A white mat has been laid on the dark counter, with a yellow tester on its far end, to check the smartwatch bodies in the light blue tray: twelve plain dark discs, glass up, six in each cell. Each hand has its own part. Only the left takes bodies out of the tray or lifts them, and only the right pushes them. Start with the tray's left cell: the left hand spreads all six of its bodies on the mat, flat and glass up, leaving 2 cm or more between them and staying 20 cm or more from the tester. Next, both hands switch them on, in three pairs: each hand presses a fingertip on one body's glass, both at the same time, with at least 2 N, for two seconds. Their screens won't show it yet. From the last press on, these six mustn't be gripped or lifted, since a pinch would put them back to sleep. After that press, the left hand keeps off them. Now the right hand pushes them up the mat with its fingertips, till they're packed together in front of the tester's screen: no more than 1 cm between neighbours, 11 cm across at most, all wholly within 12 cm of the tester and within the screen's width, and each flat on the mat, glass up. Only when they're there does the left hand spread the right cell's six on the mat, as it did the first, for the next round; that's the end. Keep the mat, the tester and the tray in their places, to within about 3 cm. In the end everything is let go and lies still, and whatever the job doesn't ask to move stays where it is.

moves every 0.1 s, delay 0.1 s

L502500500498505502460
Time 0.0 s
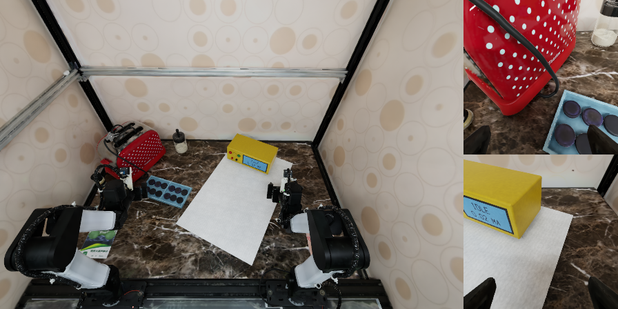C548 R559691375509542590600496492094 L395689375485542589599510512094

L504500500496509504460
L510499499491521509460
L514495500487531514481
L519490502485541518489
L525490501483548520500
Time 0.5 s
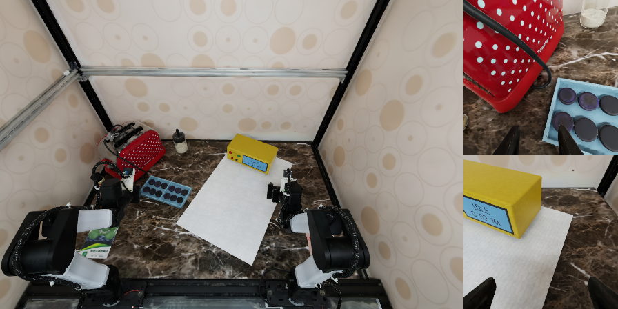C548 R559691375509542590600496492094 L396691375497551586598518493037

L528498496480551520500
L530504490477552520500
L530509486475553520500
L530514482473553520500
L529517478472552520500
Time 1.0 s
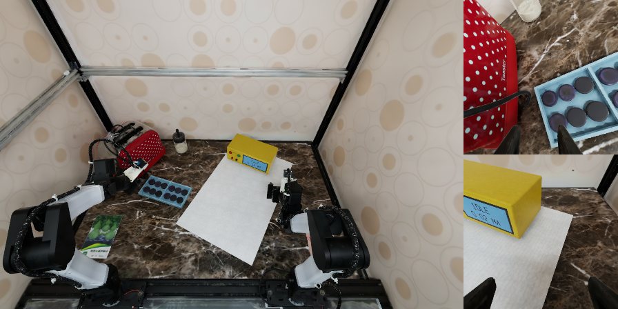C548 R559691375509542590600496492094 L403686380524570567571534439036

L530517476472552520500
L531522475472552519500
L528527473472552519500
L522531472472549520500
L517531472473547521500
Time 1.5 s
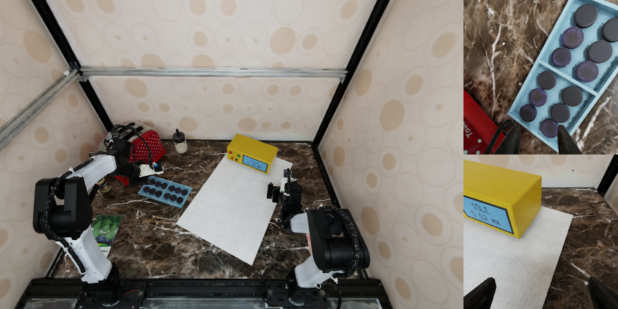C548 R559691375509542590600496492094 L413691380531591527513524404036

L512523474477538517500
L506516476481530513500
L499507477486518508500
L497502481490511505500
L496500484492506503500
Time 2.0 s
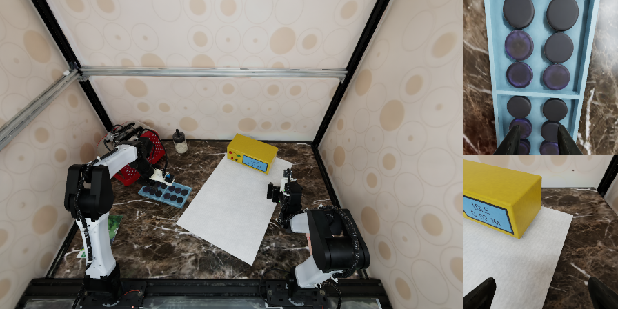C548 R559691375509542590600496492094 L419699378519598499471505404036

L498500487494503502500
L498500490495502501500
L499500490495501500500
L499500491495501500500
L500500494496501500500
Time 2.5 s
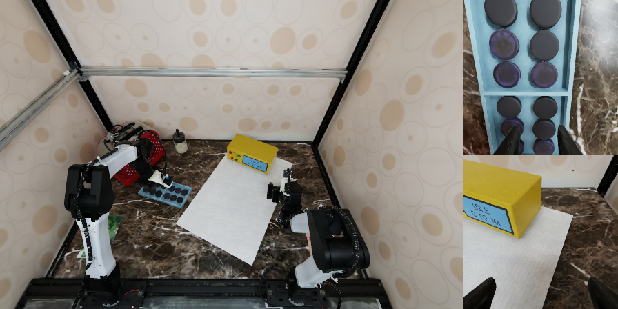C548 R559691375509542590600496492094 L419699376517598496468502405036

L501500497
L501501498
hold
hold
hold
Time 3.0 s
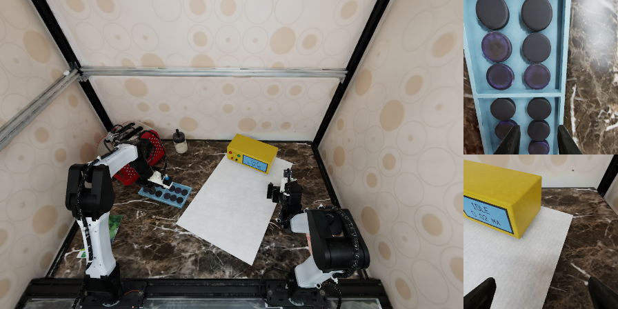C548 R559691375509542590600496492094 L418699374517598492468498405036

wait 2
L500501500501501500500
L499505501
L499509500501502500500
L500516500
L500522499
L500521500
L500517501
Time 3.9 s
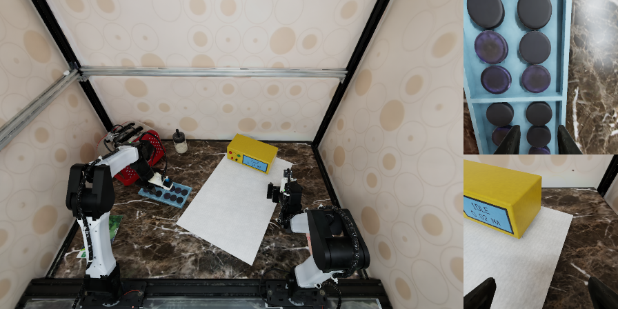C548 R559691375509542590600496492094 L418701374517598492466498406036

L500510501
L500506501
L499505500
L499504499
L499504499
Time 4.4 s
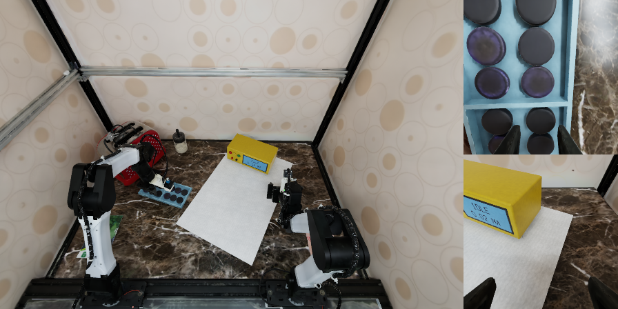C548 R559691375509542590600496492094 L418705374517598493466499406036

L500504498
L500503498
L500502499
hold
hold
